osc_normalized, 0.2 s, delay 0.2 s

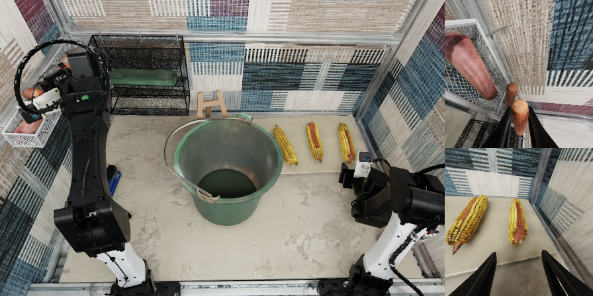R 409 -416 59, 94 -19 -29, -16 -98 14, 72. L 390 528 441, 32 93 -19, 21 13 97, 24. Camera -147 94 885, 62 -2 -79, -2 -100 1

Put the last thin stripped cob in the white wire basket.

[0.000, 0.000, 0.000, 0.000, 0.000, 0.000, -0.55, 0.030, 0.002, -0.024, 0.005, 0.119, 0.004, 1.00]
